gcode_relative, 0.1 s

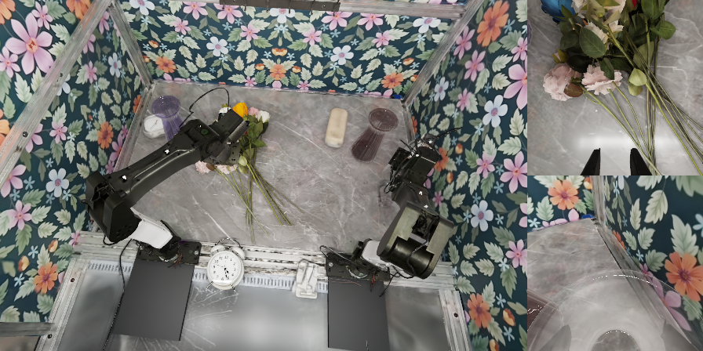R 354 -471 147, 81 -37 -45, -42 -91 -1, 70. L 269 142 193, 41 1 -91, 1 -100 -1, 24. Camera -183 -6 946, 46 3 -89, 8 -100 1

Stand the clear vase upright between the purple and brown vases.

T1 G91 G1 X-0.1 Y-0.5 Z0.0 A0.0 B0.0 C0.0 S28.2
T2 G91 G1 X0.1 Y0.0 Z-0.3 A0.0 B0.0 C0.0 S23.6
